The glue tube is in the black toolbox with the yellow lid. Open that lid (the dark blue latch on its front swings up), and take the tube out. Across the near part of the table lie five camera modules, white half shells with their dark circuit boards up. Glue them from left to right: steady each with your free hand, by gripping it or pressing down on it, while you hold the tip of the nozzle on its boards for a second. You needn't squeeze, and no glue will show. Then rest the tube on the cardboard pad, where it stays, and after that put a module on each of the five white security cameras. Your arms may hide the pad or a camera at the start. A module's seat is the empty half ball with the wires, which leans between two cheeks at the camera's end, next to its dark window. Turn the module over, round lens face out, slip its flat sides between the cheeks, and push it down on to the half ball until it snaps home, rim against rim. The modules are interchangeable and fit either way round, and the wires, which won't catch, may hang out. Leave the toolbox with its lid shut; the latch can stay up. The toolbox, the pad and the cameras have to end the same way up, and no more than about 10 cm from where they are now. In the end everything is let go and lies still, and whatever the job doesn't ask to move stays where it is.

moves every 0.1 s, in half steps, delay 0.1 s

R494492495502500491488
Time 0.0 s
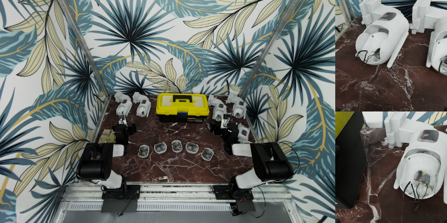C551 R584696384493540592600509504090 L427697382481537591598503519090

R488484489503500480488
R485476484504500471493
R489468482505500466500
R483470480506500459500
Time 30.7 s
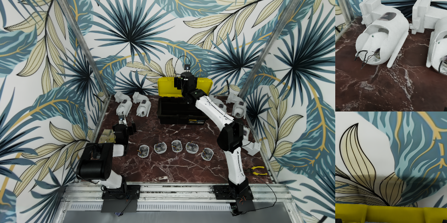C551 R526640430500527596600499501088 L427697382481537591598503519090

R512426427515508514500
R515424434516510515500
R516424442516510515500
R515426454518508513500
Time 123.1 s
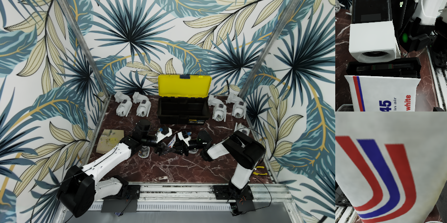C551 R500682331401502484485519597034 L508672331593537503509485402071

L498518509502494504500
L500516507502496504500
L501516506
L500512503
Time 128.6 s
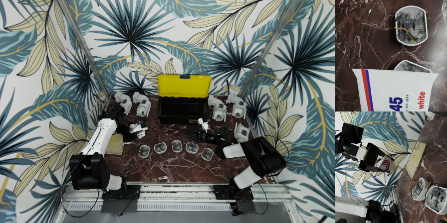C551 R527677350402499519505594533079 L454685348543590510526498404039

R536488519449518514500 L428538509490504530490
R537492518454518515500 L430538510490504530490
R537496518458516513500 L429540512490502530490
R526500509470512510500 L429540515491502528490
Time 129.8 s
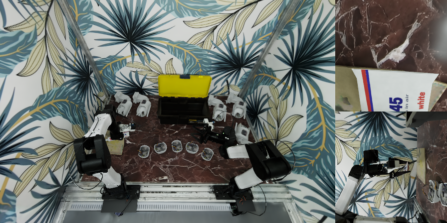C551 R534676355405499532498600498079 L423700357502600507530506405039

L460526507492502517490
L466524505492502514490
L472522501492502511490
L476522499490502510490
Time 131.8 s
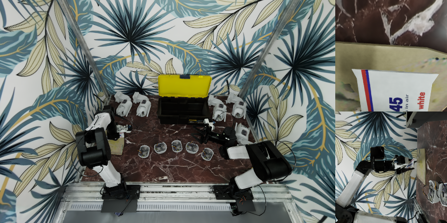C551 R534676355406499533498600498079 L412707359488599502529505404039

hold
hold
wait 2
L486514502503500500490
L472526504504502501490
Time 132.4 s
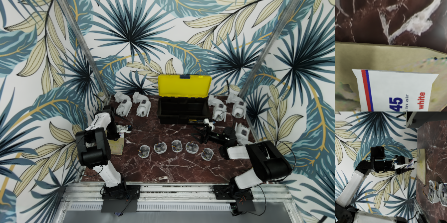C551 R534676355406499533498600498079 L412707359488599501529505404039

L474526505
L473534500
L477534498
L478534496500500500490
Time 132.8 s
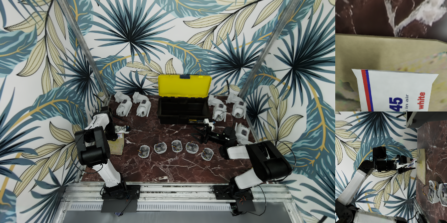C551 R534676355406499533498600499079 L408710359488599502528506404039

L485534496
L491530498
L495528496
L496526495
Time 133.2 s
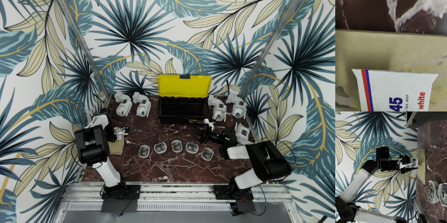C551 R534676355406499533498600499079 L406713359488599502528505404039

L498526493501498498490
L499528492498498499490
L499524492
L499518494
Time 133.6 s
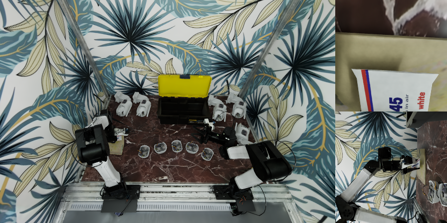C551 R534676355406499533498600499079 L406716359488599502528505404039

L499512494
L499510494
L499510494
L499510494
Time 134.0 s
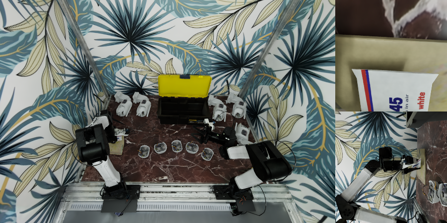C551 R534676355406499533498600499079 L406717359488599501528505404039

L499508494
L498506496
L500502497
hold
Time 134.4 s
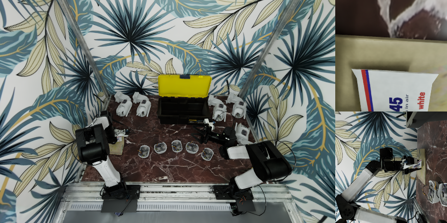C551 R534676355406499533498600499079 L406718358488599501529505404039

hold
hold
hold
L502498501501500498540
L503498500501500498540
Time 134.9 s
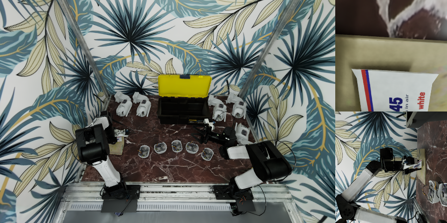C551 R534676355406499533498600499079 L406718358488599501529505404041

L501492498501500498540
L502486497501500498509
L504474495
L506462492
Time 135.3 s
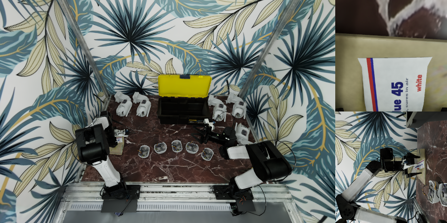C551 R534676355406499533498600499079 L406718358488599501529504404084

L505442496
L504424501
L512416507508494499500
L522418504510490497500
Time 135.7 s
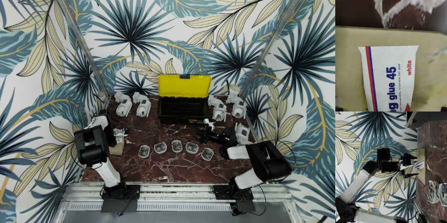C551 R534676355406499533498600499079 L406713357488599501529504404085

L538434493513476492500
L548446486514466488500
L563460479516458485500
L574474468513454482500
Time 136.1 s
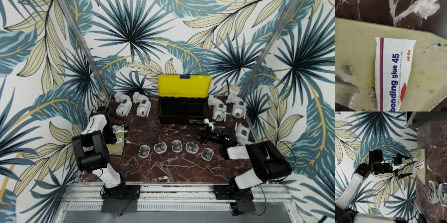C551 R534676355406499533498600499079 L409704356489599506539510408085

L578484463514452481500
L576484465514450481500
L573484469516448482500
L571482475519448482500
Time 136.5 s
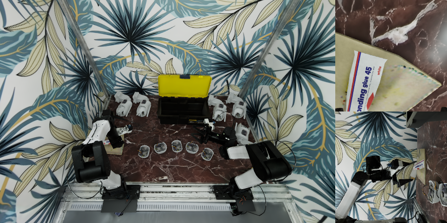C551 R534676355406499533498600499079 L420702350495599509558511419085

L571484475519446482500
L570484477519446482500
L568482479519444482500
L566484479519444482500
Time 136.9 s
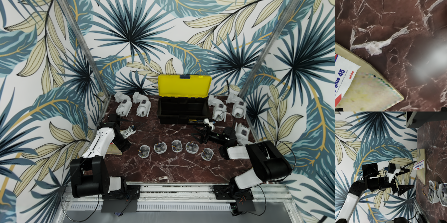C551 R534676355406499533498600499079 L431701344499599515575511435085

L566484479519442482500
L564486478517442480500
L563484479518442483500
L558486479518440483500
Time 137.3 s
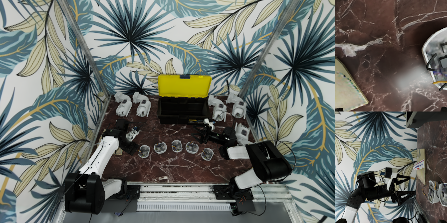C551 R534676355406499533498600499079 L442700338503598522588508454085

L553486479518440486500
L543486482515442486500
L532486491516448489500
L524490495513460492500
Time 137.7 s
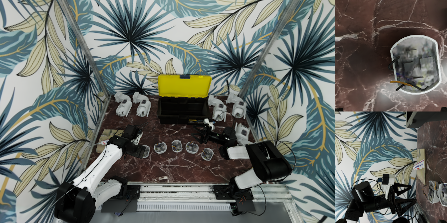C551 R534676355406499533498600499079 L453699333505596527596503473085

L518494496511470496500
L516492499510478497500
L513492502510482497500
L512492504510486497500
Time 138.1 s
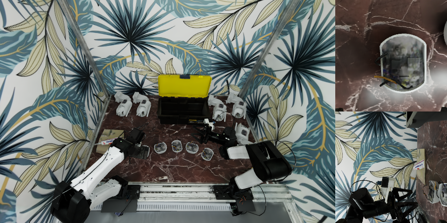C551 R534676355406499533498600499079 L457699330504596529599501484085

L512492504508488499500
L513492502510490500500
L512492504510492500500
L505492506510492500500
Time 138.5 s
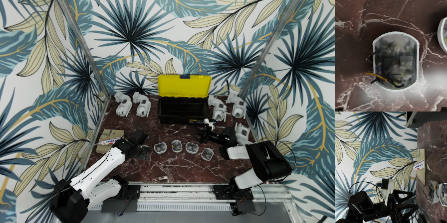C551 R534676355406499533498600499079 L459699329504596529599500487085

L500492510510492500500
L499492512509494502500
L500490510509496502500
L500490510509496502500
